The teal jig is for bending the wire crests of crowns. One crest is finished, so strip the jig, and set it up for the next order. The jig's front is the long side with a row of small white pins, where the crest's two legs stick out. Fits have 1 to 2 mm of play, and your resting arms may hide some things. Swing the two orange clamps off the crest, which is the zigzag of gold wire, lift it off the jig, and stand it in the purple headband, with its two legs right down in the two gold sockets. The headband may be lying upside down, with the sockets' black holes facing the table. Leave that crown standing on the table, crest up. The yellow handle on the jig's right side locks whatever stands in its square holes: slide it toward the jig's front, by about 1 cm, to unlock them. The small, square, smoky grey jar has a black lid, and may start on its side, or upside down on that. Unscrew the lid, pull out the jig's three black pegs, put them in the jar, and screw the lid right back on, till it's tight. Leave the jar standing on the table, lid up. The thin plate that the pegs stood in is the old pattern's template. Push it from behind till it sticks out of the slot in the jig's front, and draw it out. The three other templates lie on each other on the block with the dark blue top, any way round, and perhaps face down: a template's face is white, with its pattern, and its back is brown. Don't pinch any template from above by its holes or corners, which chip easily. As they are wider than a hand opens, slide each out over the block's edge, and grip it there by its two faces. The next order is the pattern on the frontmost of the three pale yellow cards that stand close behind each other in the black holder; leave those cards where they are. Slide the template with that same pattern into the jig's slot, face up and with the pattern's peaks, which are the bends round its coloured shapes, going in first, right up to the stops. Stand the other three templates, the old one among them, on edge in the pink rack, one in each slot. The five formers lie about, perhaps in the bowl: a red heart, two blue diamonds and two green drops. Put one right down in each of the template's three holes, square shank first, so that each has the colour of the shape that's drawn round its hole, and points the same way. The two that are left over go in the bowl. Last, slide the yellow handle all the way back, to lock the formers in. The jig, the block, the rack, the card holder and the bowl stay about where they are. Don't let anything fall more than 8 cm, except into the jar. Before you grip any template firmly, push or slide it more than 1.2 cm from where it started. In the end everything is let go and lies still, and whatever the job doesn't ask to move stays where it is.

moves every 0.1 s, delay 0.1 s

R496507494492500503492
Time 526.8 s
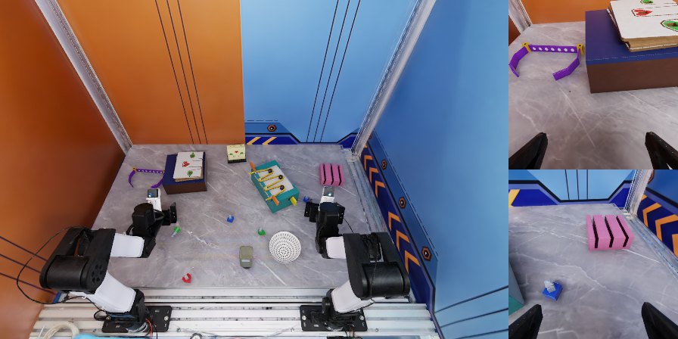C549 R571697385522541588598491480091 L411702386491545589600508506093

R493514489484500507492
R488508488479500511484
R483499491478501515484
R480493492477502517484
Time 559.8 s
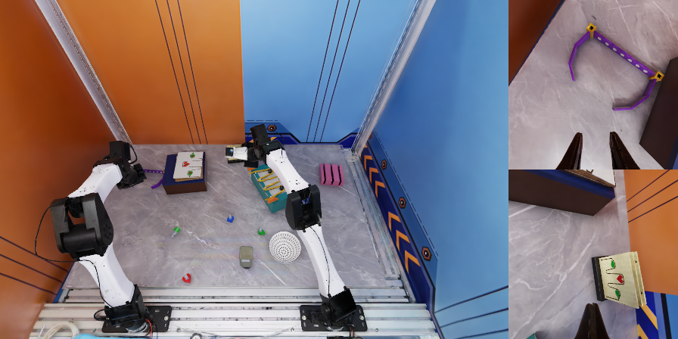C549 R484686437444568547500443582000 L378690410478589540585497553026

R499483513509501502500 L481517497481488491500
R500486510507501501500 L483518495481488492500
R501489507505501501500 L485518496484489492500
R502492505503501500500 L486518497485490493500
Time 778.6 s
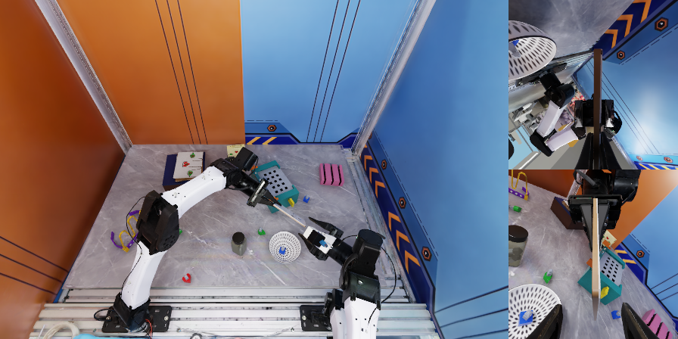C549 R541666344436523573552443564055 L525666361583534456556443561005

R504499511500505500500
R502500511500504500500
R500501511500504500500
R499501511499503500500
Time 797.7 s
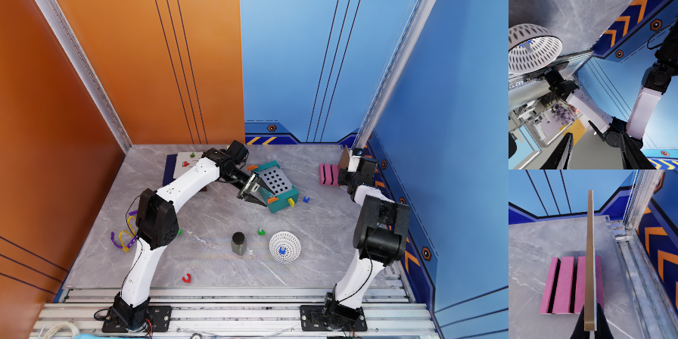C549 R599685419509554584599500490005 L517663365583535456556443560044

R502473509509500497496
R501483507506500498496
R501492505504500499496
R501496503
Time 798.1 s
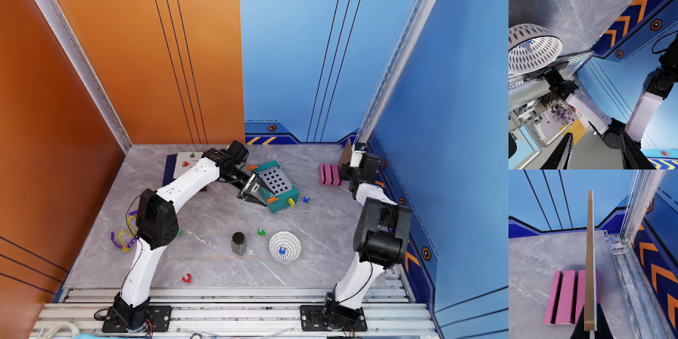C549 R599678420510549587599498490005 L517663365583535456556443560044

R500498502
hold
hold
hold
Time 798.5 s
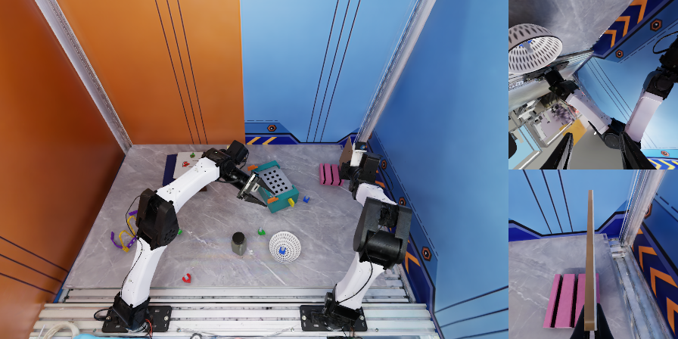C549 R599677421510547588599498490005 L517663365583535456556443560044

R500502500
R500502500
R500502500
R500502500
R500502500
R500502500
R499503500501500500496
R499505501
R498507501
R497513499
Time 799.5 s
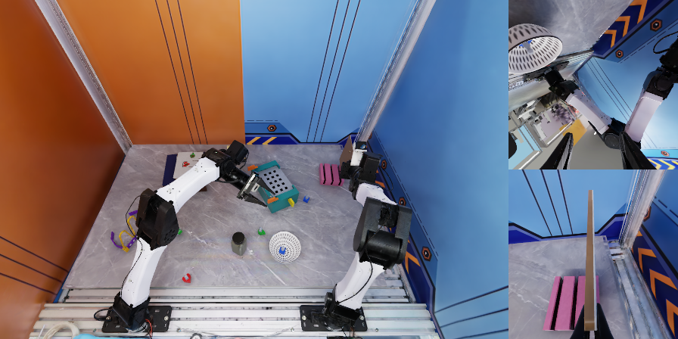C549 R600676421510545589599498490005 L517663365583535456556443560044

R496516498
R496518497
R497520496497500501496
R497520495496500501496
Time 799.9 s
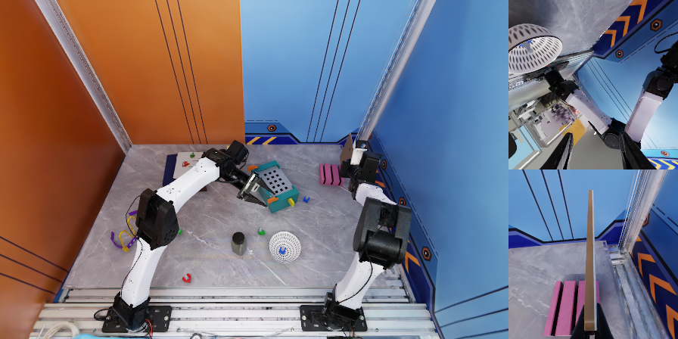C549 R599675422510543590599498490005 L517663365583535456556443560044

R497521495496500501496
R498519496496500501496
R499513498
R500508499
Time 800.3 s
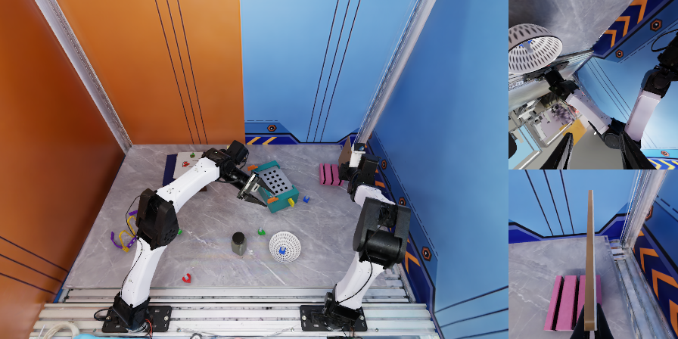C549 R598679421510546588599498490005 L517663365583535456556443560044

R500503500
hold
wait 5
R501502501501500500496
R501505502502500499496
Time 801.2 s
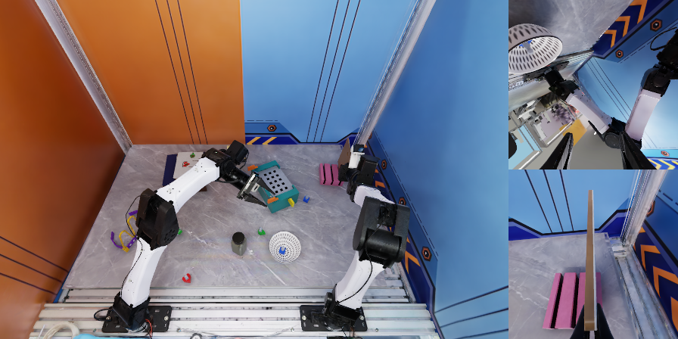C549 R598680421510546588599498490005 L517663365583535456556443560044

R501507502
R501508501502500499496
R500510501
R500511500501500500496
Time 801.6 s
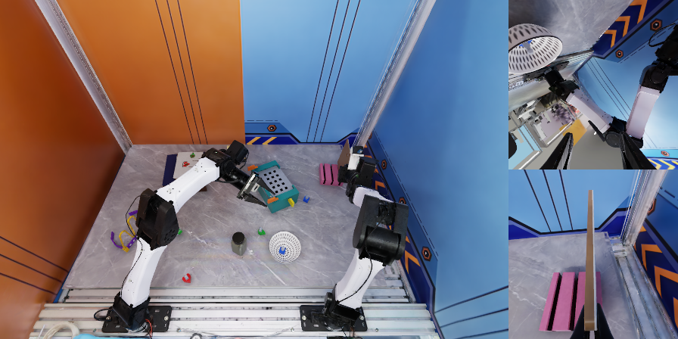C549 R599683421510545589599498490005 L517663365583535456556443560044

R500512500
R500511499
R500507500
R500505500500500500496
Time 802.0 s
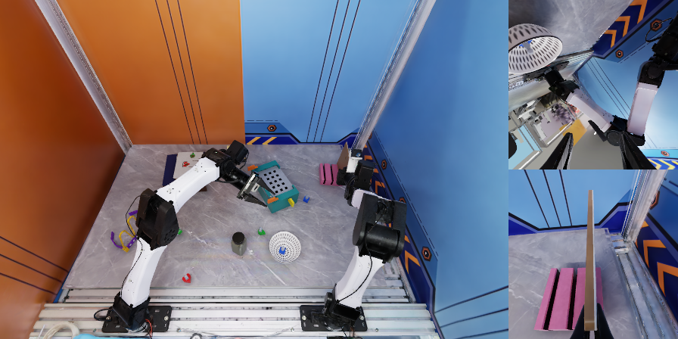C549 R599687421510545589599498490005 L517663365583535456556443560044

R500505500
R500507499
R500509498499500500496
R500508498
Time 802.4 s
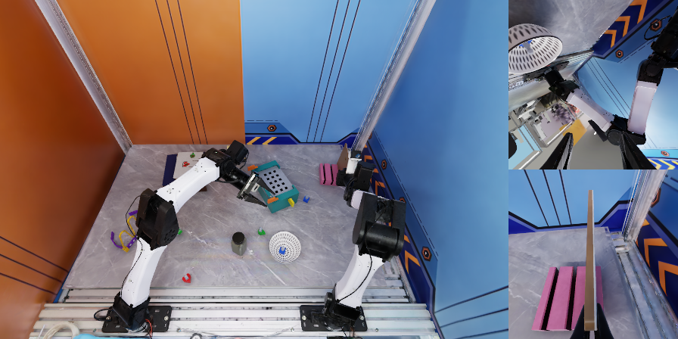C549 R599688421510545589599498490005 L517663365583535456556443560044

R500507498
R499507498
R499507498
R499507497
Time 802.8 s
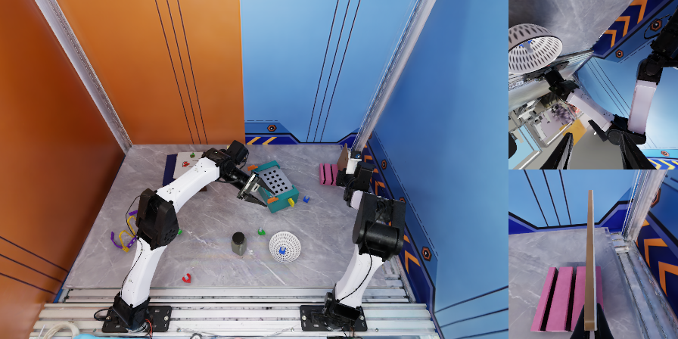C549 R599688421510544589599498490005 L517663365583535456556443560044

R499507497
R499507498
R499507498
R499507498
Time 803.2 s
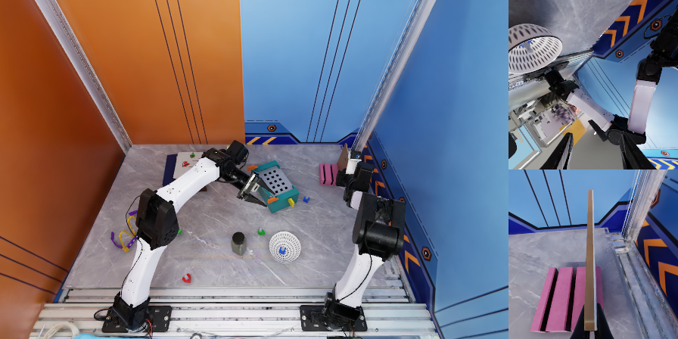C549 R599688421510544589599498490005 L517663365583535456556443560044

R499506498
R499507498
R499506498
R499506498
R499506498
R499506498
R499506498
R499506498498500501520 L486498503504499501540
R500506498498500501520 L472495507508499501540
R500504498498500501515 L469494507509499502529
R501493501 L464489511511498502509
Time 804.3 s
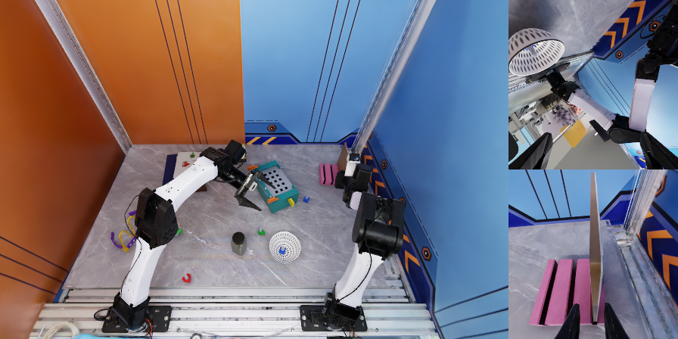C549 R598694420509550586599499490023 L512663368583536458555441559087

R502484504505499499500 L464483512514498501500
R501484504505499499500 L462476513516497499500
R501484504505499499500 L469477509514498499500
R501481498504499499500 L468477509515497500500
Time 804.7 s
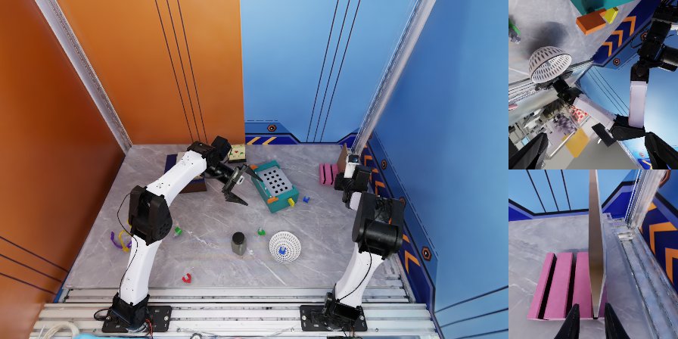C549 R598695420509550586599499490023 L500662376585540466552436556091

R500479491504499499500 L467478509516497500500
R500476485504499499500 L462478513518496501500
R499474487505499499500 L468480509515497501500
R499472487504498499500 L467483510515497502500
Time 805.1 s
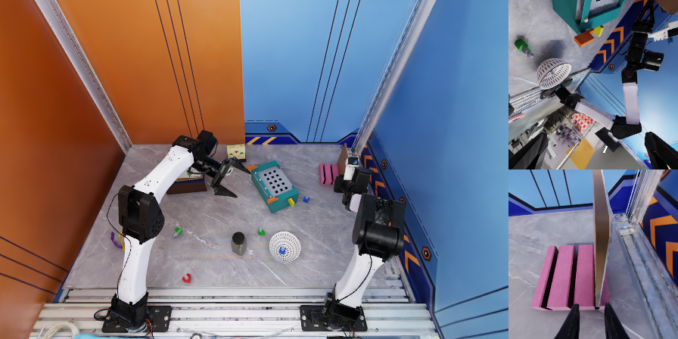C549 R597694415509551585599499490023 L489659382587543475549429551091

R500475483503498499500 L467485511516497502500
R499479477500498499500 L462483514518496502500
R499481482 L468482510516497502500
R494484484499497499500 L467482511517496503500
